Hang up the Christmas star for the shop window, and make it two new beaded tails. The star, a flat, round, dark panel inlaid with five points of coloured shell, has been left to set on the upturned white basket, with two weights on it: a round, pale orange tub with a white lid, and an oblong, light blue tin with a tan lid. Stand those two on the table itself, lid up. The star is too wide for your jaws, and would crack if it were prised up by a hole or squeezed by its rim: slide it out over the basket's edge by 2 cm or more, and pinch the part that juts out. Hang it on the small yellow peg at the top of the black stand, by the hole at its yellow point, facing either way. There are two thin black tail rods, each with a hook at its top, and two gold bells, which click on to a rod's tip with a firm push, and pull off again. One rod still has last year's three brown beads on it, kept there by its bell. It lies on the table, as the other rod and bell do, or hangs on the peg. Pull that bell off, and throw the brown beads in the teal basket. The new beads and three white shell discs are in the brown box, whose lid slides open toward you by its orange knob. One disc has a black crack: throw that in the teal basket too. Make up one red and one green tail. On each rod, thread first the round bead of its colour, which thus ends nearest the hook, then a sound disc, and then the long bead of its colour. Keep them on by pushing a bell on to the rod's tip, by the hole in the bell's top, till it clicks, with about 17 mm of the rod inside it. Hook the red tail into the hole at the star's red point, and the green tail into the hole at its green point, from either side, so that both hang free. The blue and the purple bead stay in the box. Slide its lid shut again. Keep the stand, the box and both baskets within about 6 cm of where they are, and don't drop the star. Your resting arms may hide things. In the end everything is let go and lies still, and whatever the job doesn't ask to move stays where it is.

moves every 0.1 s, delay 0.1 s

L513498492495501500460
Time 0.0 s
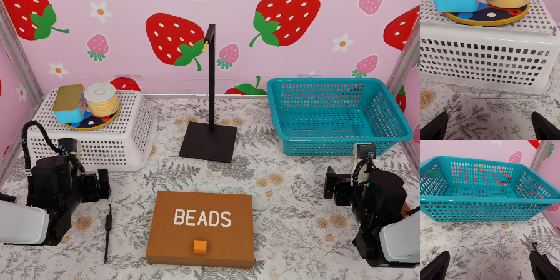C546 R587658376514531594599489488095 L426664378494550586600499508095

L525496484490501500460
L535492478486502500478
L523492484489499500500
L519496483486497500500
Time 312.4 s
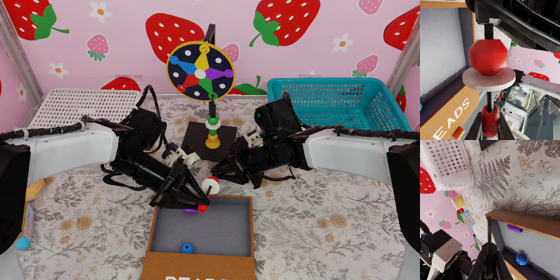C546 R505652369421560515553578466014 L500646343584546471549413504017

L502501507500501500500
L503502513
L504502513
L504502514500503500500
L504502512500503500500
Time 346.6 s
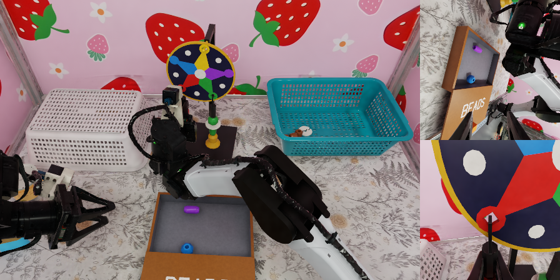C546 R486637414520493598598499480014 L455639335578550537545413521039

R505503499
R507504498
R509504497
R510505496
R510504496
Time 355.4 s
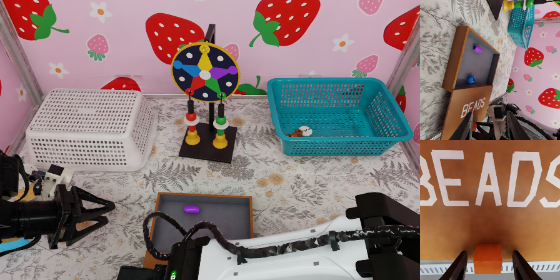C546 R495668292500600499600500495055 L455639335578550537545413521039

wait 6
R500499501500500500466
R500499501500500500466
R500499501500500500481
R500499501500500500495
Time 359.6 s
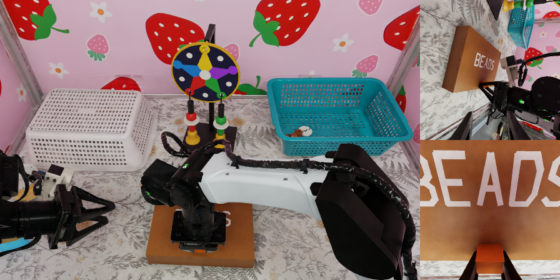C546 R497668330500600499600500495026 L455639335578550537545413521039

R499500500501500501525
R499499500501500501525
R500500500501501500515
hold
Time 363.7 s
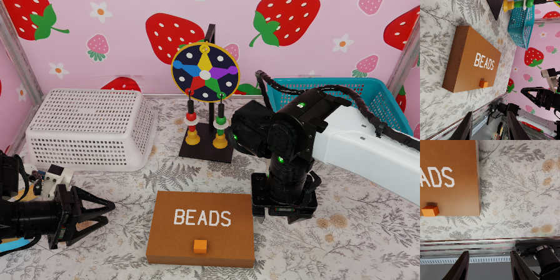C546 R532638330500600500600500494050 L455639335578550537545413521039

hold
hold
hold
hold
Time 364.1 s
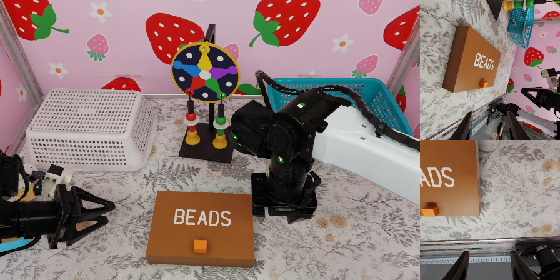C546 R532638330500600500600500494050 L455639335578550537545413521039

hold
hold
hold
hold
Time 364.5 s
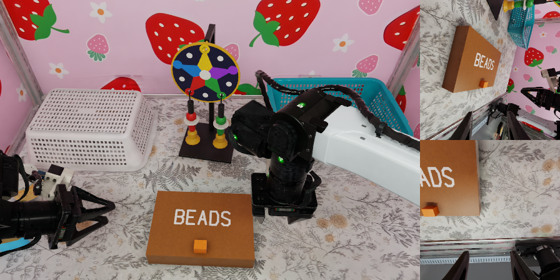C546 R532638330500600500600500494050 L455639335578550537545413521039

done
